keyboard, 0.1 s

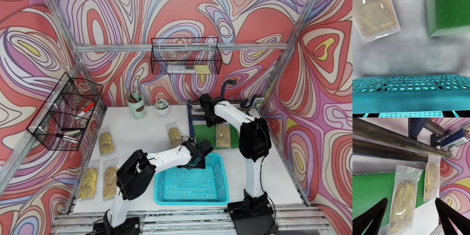R 252 741 617, 49 80 36, 86 -51 -2, 92. L 68 823 397, 2 94 33, 100 -1 -3, 92. Camera 880, -1 75 66, 100 1 0

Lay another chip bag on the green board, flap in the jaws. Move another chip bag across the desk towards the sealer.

R> d4 f2 s8 q1 j3 L> s1
